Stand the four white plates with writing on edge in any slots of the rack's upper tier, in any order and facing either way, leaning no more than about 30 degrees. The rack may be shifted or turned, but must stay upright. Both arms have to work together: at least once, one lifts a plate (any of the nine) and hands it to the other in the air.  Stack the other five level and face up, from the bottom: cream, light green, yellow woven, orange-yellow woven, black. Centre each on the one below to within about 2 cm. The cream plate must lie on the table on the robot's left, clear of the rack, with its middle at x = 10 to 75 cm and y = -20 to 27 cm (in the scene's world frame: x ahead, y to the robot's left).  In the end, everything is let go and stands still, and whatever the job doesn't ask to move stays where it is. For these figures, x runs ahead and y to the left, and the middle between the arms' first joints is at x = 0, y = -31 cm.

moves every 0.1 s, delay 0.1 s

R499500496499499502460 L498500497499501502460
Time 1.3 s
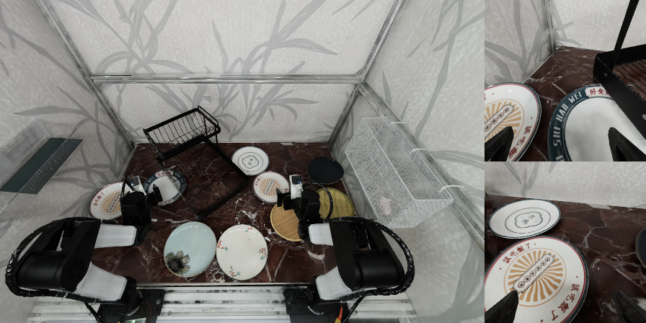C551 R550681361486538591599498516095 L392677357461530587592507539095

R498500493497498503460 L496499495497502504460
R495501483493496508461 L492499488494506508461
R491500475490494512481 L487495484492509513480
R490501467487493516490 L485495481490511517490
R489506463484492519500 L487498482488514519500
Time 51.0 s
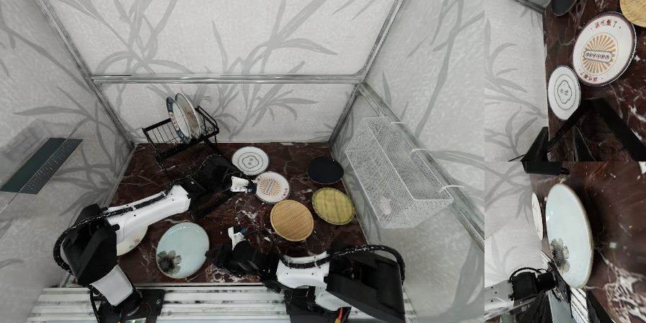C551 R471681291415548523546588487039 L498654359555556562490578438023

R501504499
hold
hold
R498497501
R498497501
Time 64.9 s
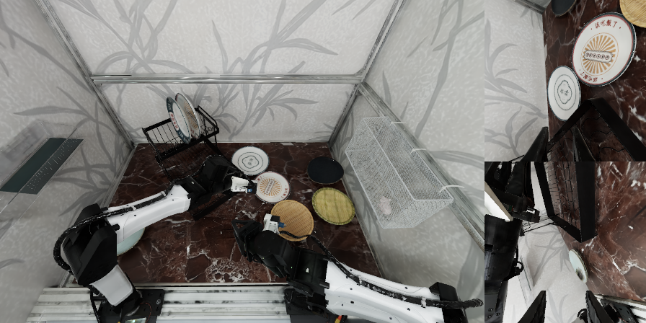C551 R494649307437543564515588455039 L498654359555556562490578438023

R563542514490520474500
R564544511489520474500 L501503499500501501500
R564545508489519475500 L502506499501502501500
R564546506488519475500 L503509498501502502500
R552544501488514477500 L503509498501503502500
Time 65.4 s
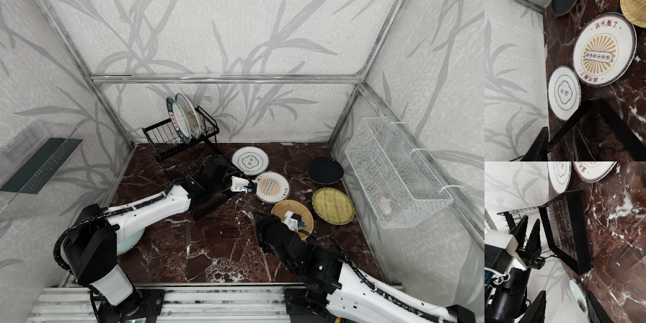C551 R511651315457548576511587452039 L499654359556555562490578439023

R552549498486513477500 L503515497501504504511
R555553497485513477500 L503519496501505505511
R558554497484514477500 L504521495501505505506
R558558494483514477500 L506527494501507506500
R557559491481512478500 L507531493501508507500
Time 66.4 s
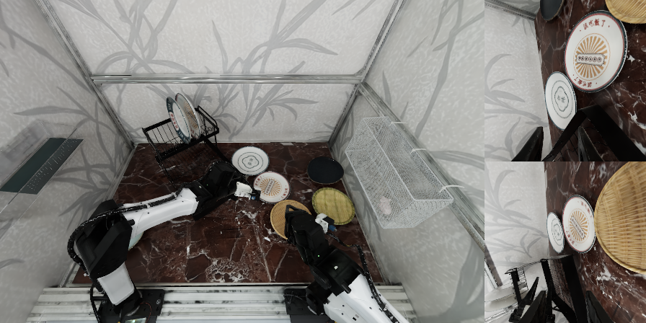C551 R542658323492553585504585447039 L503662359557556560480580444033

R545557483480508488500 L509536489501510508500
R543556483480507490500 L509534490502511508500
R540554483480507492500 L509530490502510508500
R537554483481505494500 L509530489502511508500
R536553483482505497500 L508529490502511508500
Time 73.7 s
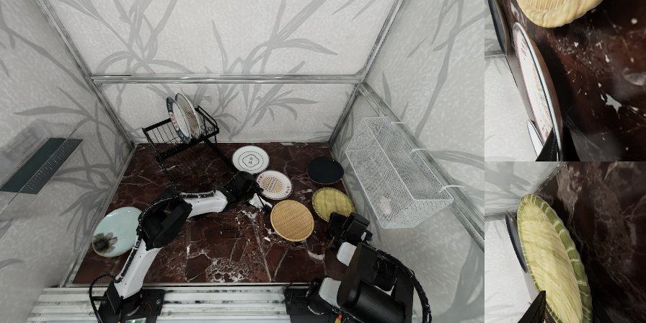C551 R595693334521564574481577439039 L521693366562561548451579463005

L497508496498500502495
L497508497498500502495
L497508497498500502495
L497507497498500502495
L497507497
L497507497498500502495
L497507497498500502495
L497507497498500502495
L497507497498500502495
L497507497498500502495
L497506497
L497506497
L497506497
L497506497
L497508497
L497508497
R500500500499500500461 L503509500
R500501500499500500461 L509509503
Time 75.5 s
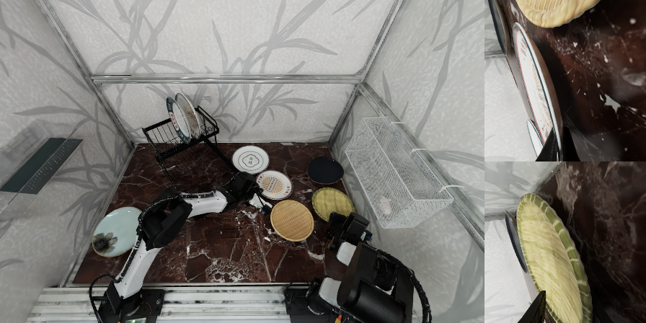C551 R595694334521564574480577439028 L521693366563561548451579464005

R501500501500500500483 L518508506
R497513491495500503500 L524508508
R495513490495500503500 L517505505
R495513490495500503500 L510502501499500500495
R494501491501500502497 L507487499502500495495
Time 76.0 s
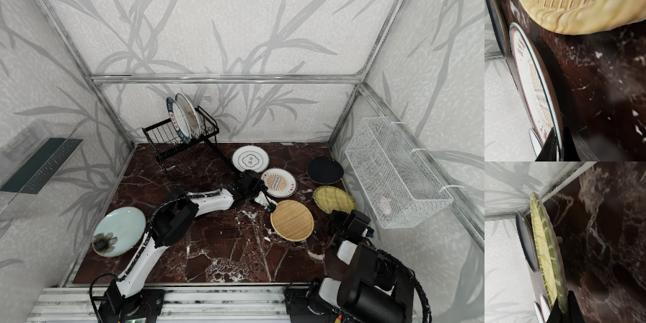C551 R596690336522560577483580442004 L527694369562562549450579464005

R495490491507500500497 L510473501506500489495
R495476493512500498497 L512460502509500486495
R499464499516500497497 L514446503511500484495
R500457506516499496497 L513436503509500485495
R501451513515499496497 L513426504508500484495
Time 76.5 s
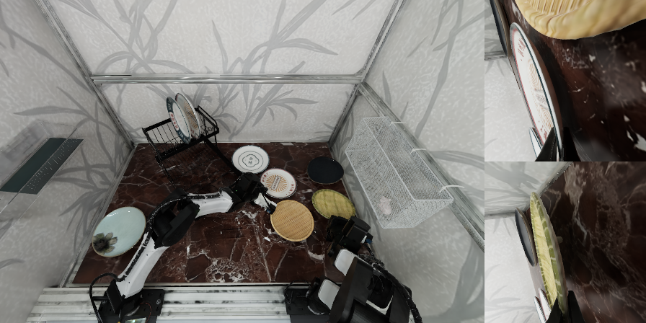C551 R593690331522559578481581444004 L527695368563559550453581465005

R504454515514499495497 L514427505509500485495
R506460516513499495497 L515429507510500485495
R498462521513498495497 L510419504508499480495
R499460523514498494497 L511420505509500480495
R502458523515498493497 L513421507510500480495
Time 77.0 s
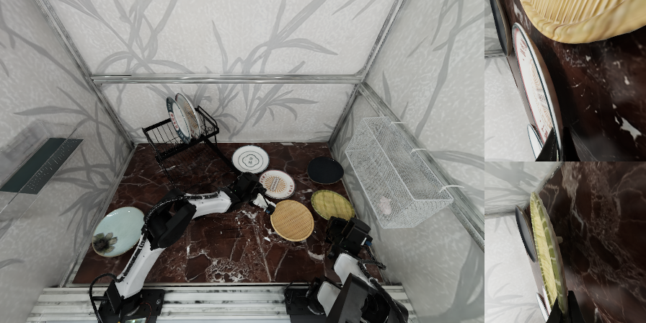C551 R590688330519560578479580443004 L525694366562561549453579461005

R510457521516501493497 L518424512512501481495
R512457520516501493497 L519425514513501481495
R513457520516501492497 L519425514513501481495
R512457520516501492497 L519425514513501481495
R511459520515500492497 L520426514513501481495
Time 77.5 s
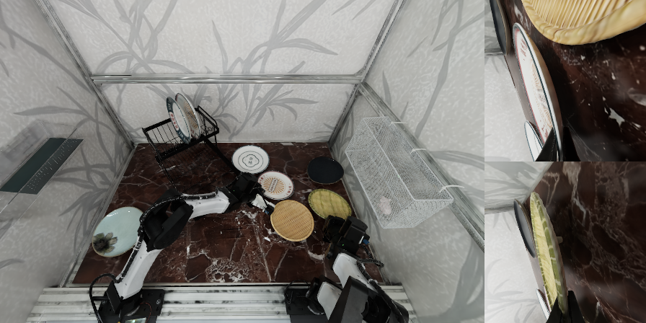C551 R588687331518559579479580444004 L523693364562563548453578458005

R510466516513500493497 L520427515514501481495
R507475512510500495497 L520430517516501481495
R494484511507499497497 L513421513514499479495
R487489510504498499497 L509426510512498479495
R475494511503497501497 L500427505507496476495
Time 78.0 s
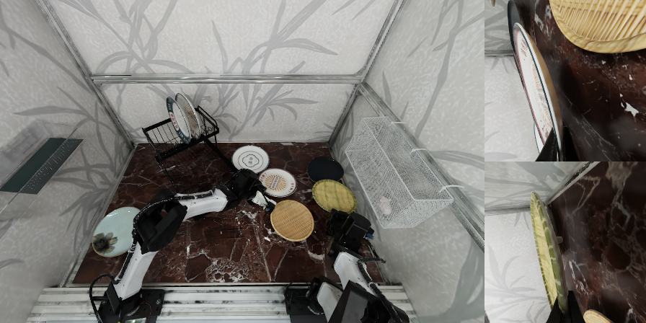C551 R590679335521550584484587453004 L524683363566558547458581458005

R470498510501497502497 L492436502502495475495
R477501507500498502497 L492454503501495479495
R475502504500499503497 L493455509500494479495
R471503503499499503497 L496452512500493477495
R470504502499499503497 L497452512500493478495
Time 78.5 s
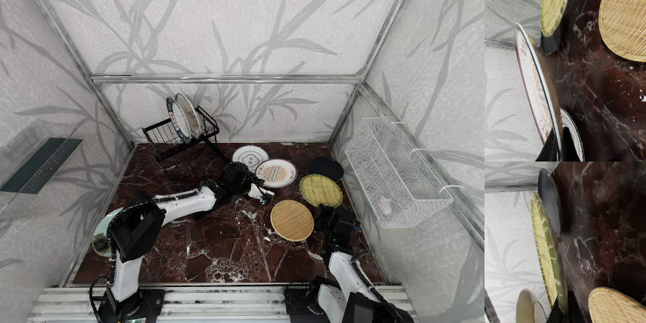C551 R577677340513548587485588454004 L520667361572550548476583451005

R466505500498497503497 L497445516501492476495
R468507497497498503497 L499441519501491475495
R471506495496499502497 L500445520502491476495
R469505494496498502497 L501442524503490476495
R469503492496498502497 L502435528504489474495
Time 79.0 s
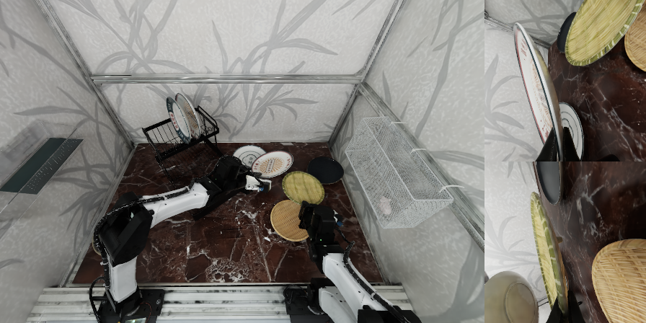C551 R560676341501547588487588454004 L517658363574544551495579439005

R472501493496498501497 L503432530505489475495
R471498492497497500497 L502426533506488474495
R471497491497497500497 L500425534506486475495
R473499491497498499497 L499432532506486477495
R474498490497498499497 L495435532506484478495
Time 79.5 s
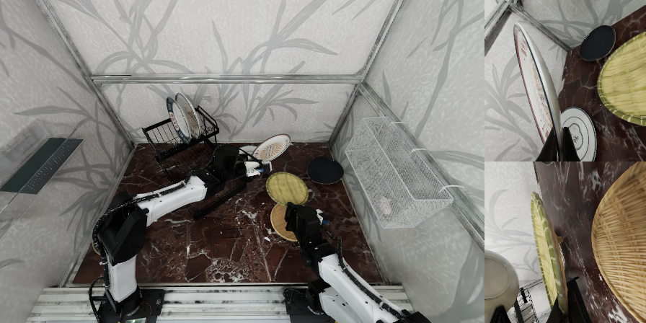C551 R544673339490547588490587452004 L517643370575532557518574435005

R474497489497498498497 L492438533506483479495
R476497489498498497497 L491441533506483480495
R475496489498497497497 L488439533507482480495
R476496489499497496497 L485441532507482480495
R476496489499497496497 L484445530506482481495
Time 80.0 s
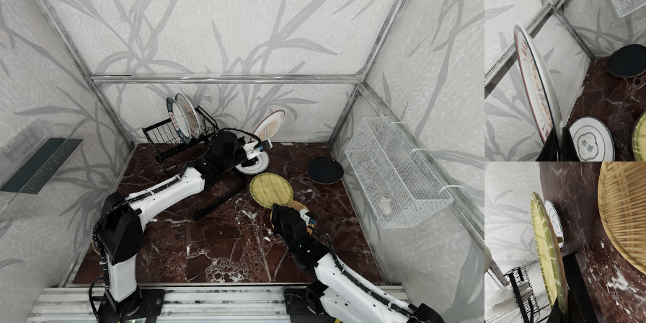C551 R529669335480546586494587452004 L515625377570521568541567438005

R476497489499497496497 L480446528506481482495
R476499490498497495497 L477445526507480483495
R476499490499497495497 L475445524507480483495
R487502494499499495497 L480456520507484486495
R487502494499499495497 L476454517508484486495
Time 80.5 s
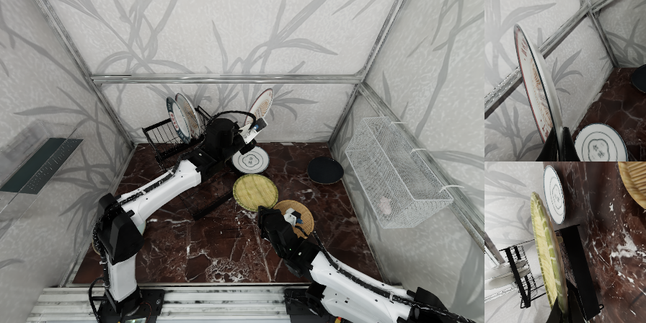C551 R514664330469545584500588453004 L509611383559513579560559446005

R483501494499498494497 L472451514508483487495
R475498493500496494497 L467443513509482486495
R482500494500497495497 L472443510511485486495
R482501495501498495497 L467439507512484485495
R479501495501497494497 L463438503511484486495
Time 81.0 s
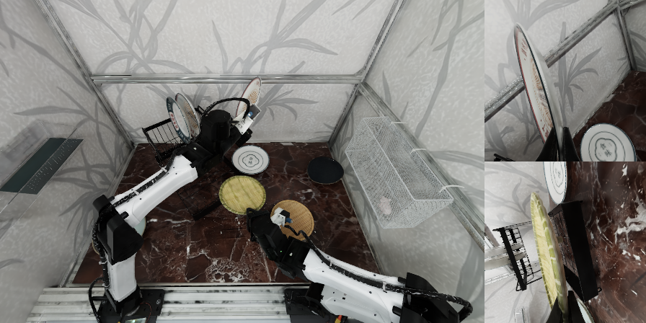C551 R504662326463545581505588454004 L502603385548512587571553454005

R469498493502495494497 L459435502511482485495
R477497496502496496497 L465441502511485487495
R476496497503496496497 L463442501511485486495
R473497497504495496497 L461446499510485487495
R465498496504493495497 L458447499510484487495
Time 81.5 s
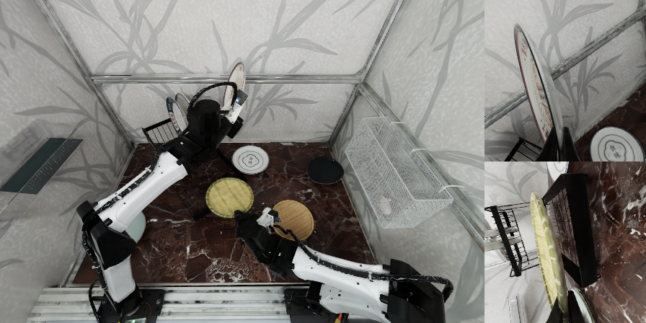C551 R493660323456545578511589455004 L492592384537508593580548464005

R460497495505491495497 L455447497510483487495
R459498497505491496497 L454446496510483487495
R458498497505490496497 L453448495509483487495
R468500497504492496497 L462455497509486488495
R467501497504491496497 L463460497509487488495
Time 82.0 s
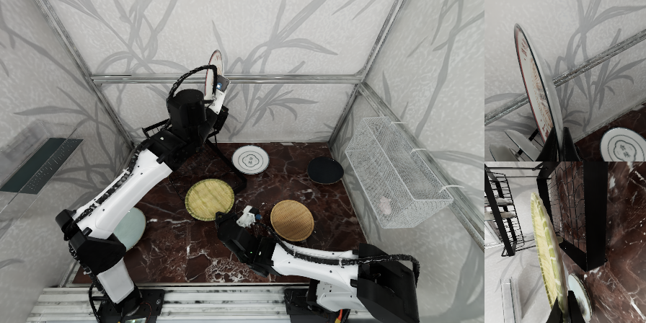C551 R476659321448543574517590460004 L478582382524506597588542476005

R464502497504491496497 L463465497508487489495
R456504496504489496497 L460466497507486489495
R465505496504490496497 L466468498507487490495
R465505496504490496497 L464468498508487489495
R463506497504490496497 L463469497508487488495
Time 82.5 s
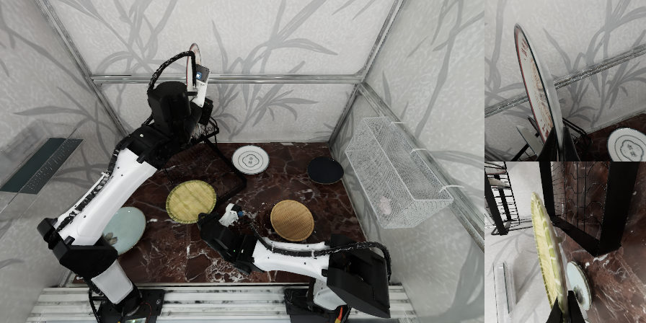C551 R462659320440542568523591464004 L467576379513507599592536485005

R457507497504489497497 L460471497507487488495
R454510496504488497497 L458476498506486488495
R454511495504487497497 L459480499505486487495
R455511496504487497497 L461483500505486487495
R454512496504487497497 L464489503505487487495
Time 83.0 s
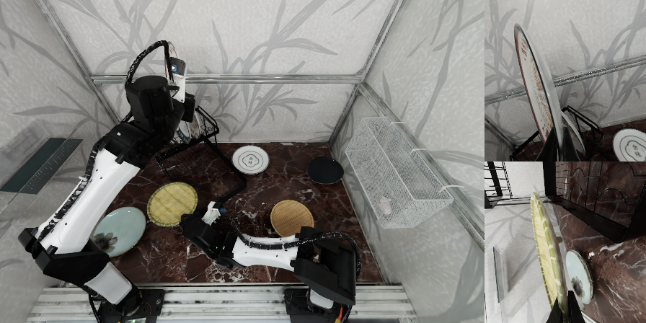C551 R445661319432541561528591470004 L454574377502510599596527495005

R454513496503487497497 L466494505504487487495
R460514495503488497497 L471497507504488488495
R460516494503488497497 L475506512503489489495
R459519494503488497497 L478514516502489489495
R461518494503489497497 L481515517502490490495
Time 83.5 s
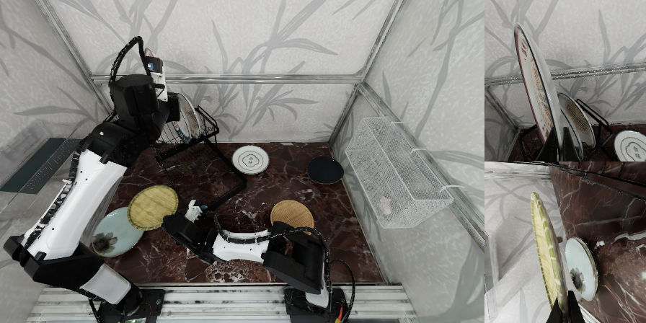C551 R429664319425540552532592475004 L443576376493515599599515505005

R461520493502488497497 L485515519503491489495
R460521492502488497497 L488515520504491489495
R459522492501488497497 L490516522504492489495
R459527490501487495497 L492517525504492490495
R463531488500487494497 L495516527505493490495
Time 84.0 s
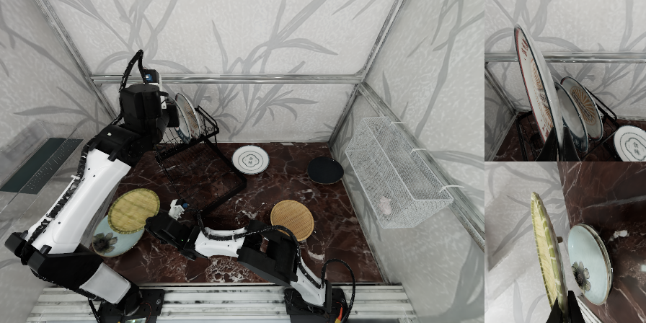C551 R412668318418538543532593480004 L437588379487524596599506512005

R467532488500488494497 L498518528505494491495
R474531488500490493497 L501519529504495493495
R480529489500491493497 L502516530505495494495
R484526489500492494497 L503513529506495495495
R487524491500494494497 L502511528506495496495
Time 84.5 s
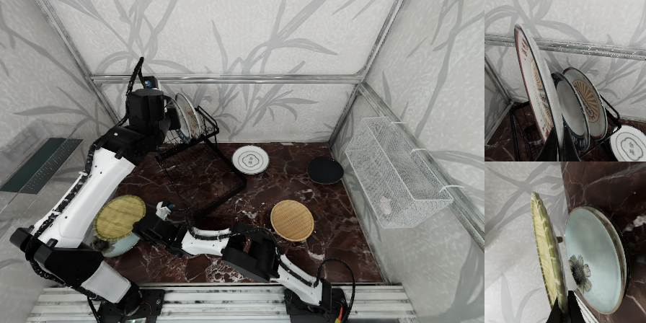C551 R400673316414539533535592483004 L436595382485529595599498516005

R489523492500495494497 L502508527506496497495
R491523492500495494497 L501506526507496497495
R492523492500495495497 L501505525507496498495
R492523493500495495497 L501505525507496498495
R492523493501496495497 L501505525507496498495
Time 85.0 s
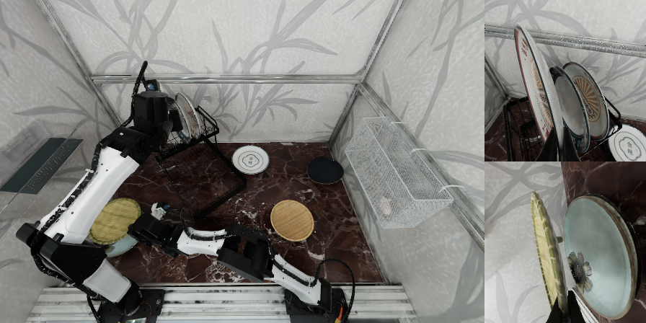C551 R396675315413539529536592484004 L436598384485531594598496517005

R494522494501496495497 L501506525507496498495
R497520494501497495497 L501504524507496499495
R499519495501497495497 L501502523507496499495
R499518495501498495497 L501500522508496500495
R499517496501498495497 L501499522508497500495
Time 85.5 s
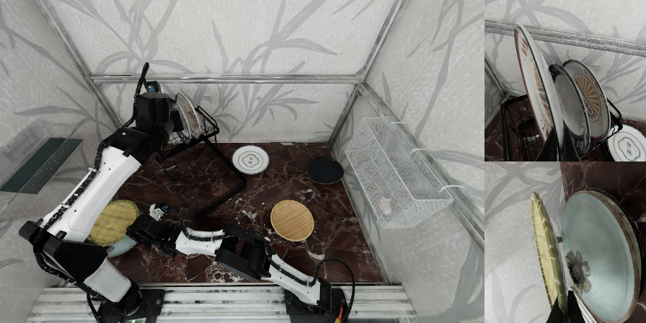C551 R394676314413540528537592484004 L436600385485532593598494518005

R499517496501498495497 L501498521508497500495
R500516496501498496497 L500498519507497500495
R501513497500499497497 L499494514507497500495
R501506498 L499487508508498499495
L499482504508498499495
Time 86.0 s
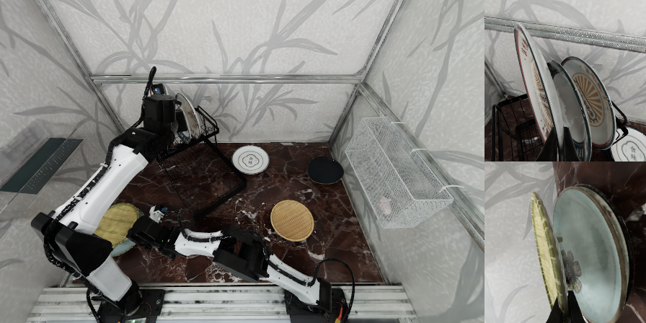C551 R394680313414543526541590486004 L437604389483532593598495520005

L499483502507499499495
L500488501505500499495
L501492500503500499495
L501495499
L500498498
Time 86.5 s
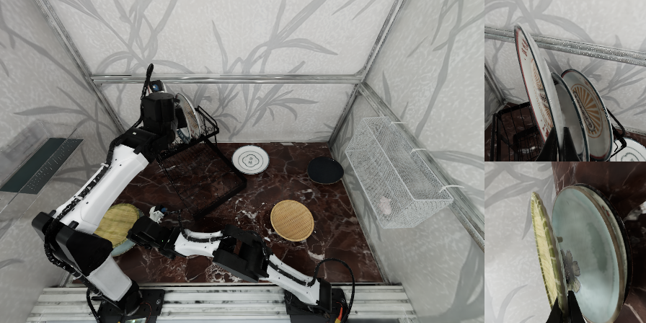C551 R394681313414543526541590486004 L436600391481526595598493521005

L501498498
L501498498
L501498498
L501498498
L500498498
R500498501 L500498498
R500497501 L500498498
R500497501 L500498498
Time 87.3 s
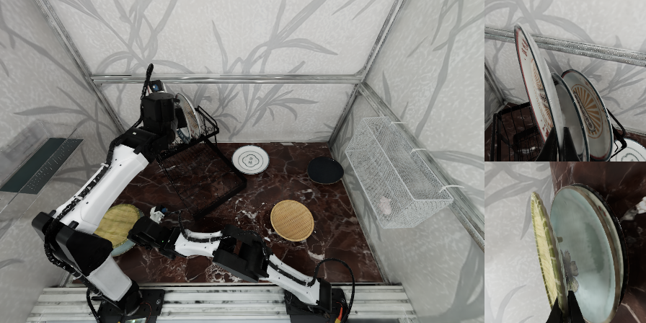C551 R394681313414544526541590486004 L436600391481526595598493521005

R500497501 L500498499
R499497501 L500497499
R499496501 L500497499
R499497501 L500497499
R499497501 L500497499
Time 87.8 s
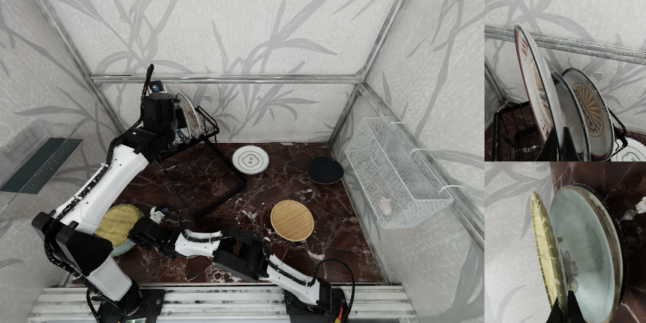C551 R394681313414544526541590486004 L436601390481527595598494521005

R500499501 L500497499
R500502500499500499497 L500497499
R500509500498500498497 L500497499
R500515500497501496497 L500497499
R500520500497501496497 L500497499
R501525500497500496497 L500497499
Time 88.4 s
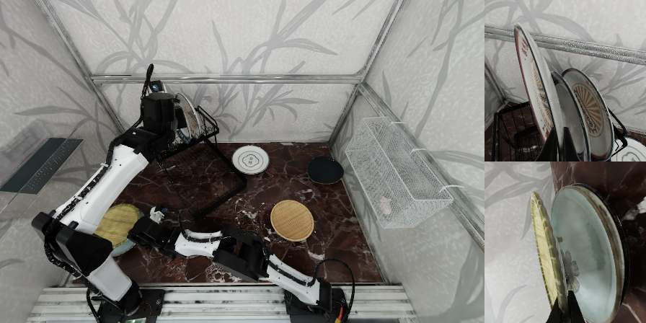C551 R394681313414543526541590485004 L436601390481527595598494521005

R500524500498500496497 L500498500
R500523500498500496497
R500518500497500495521
R500514500497500493521
R499513500495500488515
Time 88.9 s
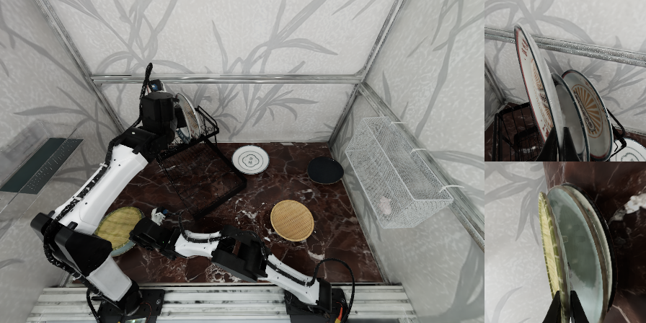C551 R394684313415545526542589484016 L436600390481526595598493521005

R500517500494500482500
R503523499493500479500
R509534498492500476500
R517542494491500474500
R523545492491500474500
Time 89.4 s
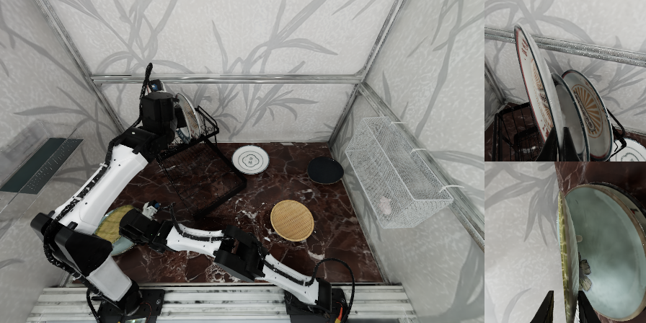C551 R390675314418551525548586482024 L436600390481526595598493521005

R535536489492500478500
R544524486494500482500
R542514486495500486500
R532489491497500492500
R521474495498500497500
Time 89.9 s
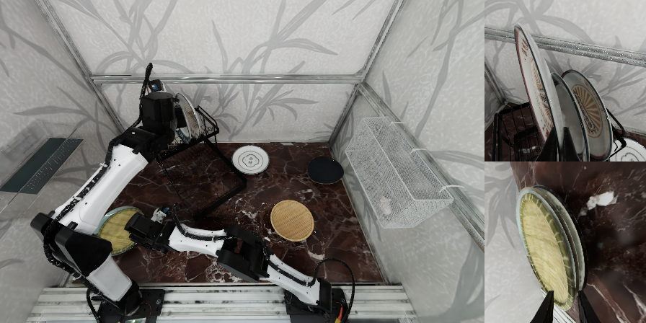C551 R400683311428566522563575478024 L436600390481526595598493521005

R527479506498500495500
R533489515497499492500
R533501516497498490500
R538507525497498488500 L500502500
R542510527497498488500 L500502500
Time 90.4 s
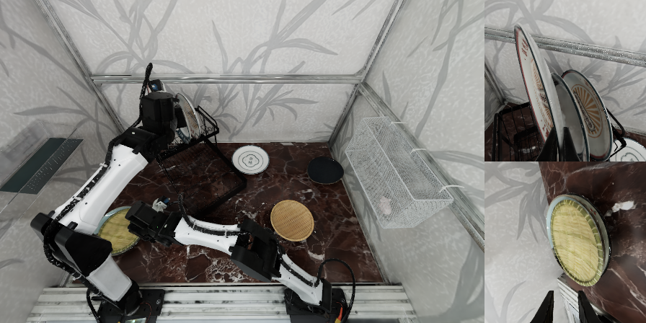C551 R404669314424562522558579479024 L436600390482526595598493521005

R542510524496497488500 L500503500
R545507523496497489500 L501507500500502500495
R546505522497496490500 L501510500
R544507518497496490500 L501513499
R545507517497497490500 L501518499500503501495
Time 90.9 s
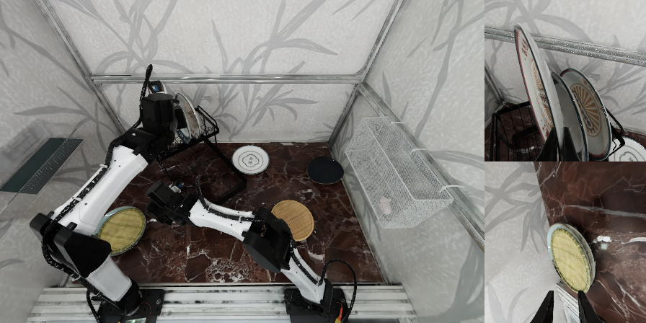C551 R416665327426563522560577479024 L437601390483526595598493520005

R546509515496497491500 L502522499501504501495
R546511512496498491500 L502523499501505501495
R548511512496499491512 L500521500501504501495
R548509512496499492512 L500519501502503501495
R546509510496499493507 L499517501502502502495
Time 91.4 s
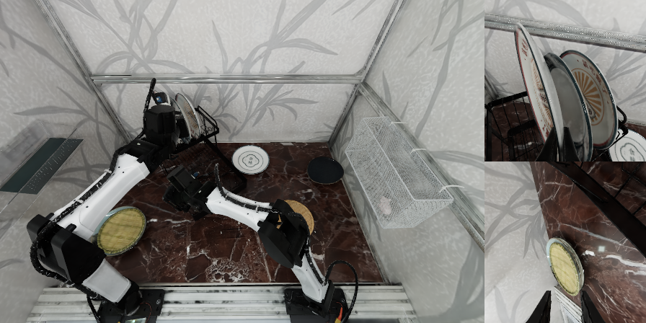C551 R430662337427564523561577479032 L438610389487527595598492516005

R547510511496500494500 L499517500
R548510511496500495500 L498517500
R544510509496500496500 L497515499
R544508510497500496500 L496514499
R543507510497501497500 L496514499
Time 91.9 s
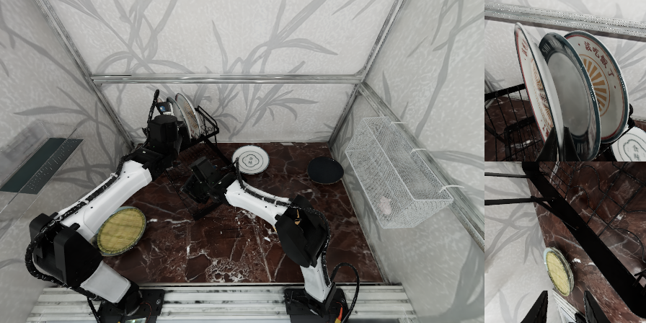C551 R445661345428565525560576477035 L438617389488527596599493514005

R546508510497501497500 L496514499
R548508512497501498500 L496514499
R543509510497501498500 L496512499
R542510509497501498500 L497510498
R542511508497501498500 L498508498
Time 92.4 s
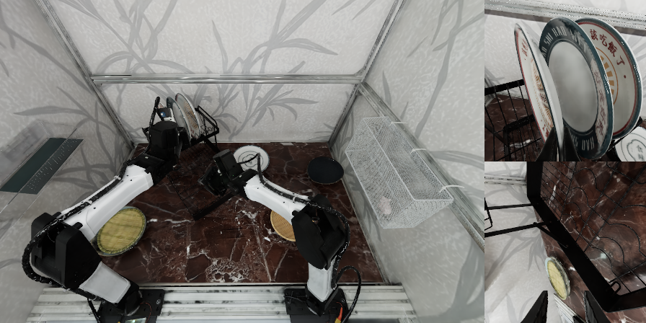C551 R461659353428562530557578475035 L437622389488526596599493515005

R540511507497500498500 L499507498
R542511510497501499500 L499506499
R542511510497501499500 L499506499
R539512508496501499500 L499506499
R539513509496501499500 L499506499500501501519
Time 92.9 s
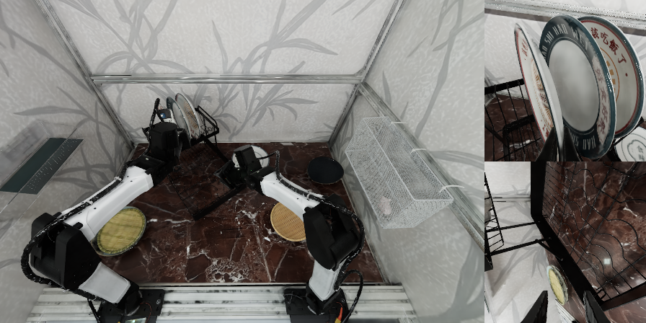C551 R476658361428559536553580473036 L437622389488525596599492515005

R537513508496500500500 L499506498500500501519
R536515507496500500500 L499506498499500501515
R526514501496499499500 L499511499497500502500
R520514499495498499500 L500514497495500502500
R517513497495498499500 L500513496495500502500
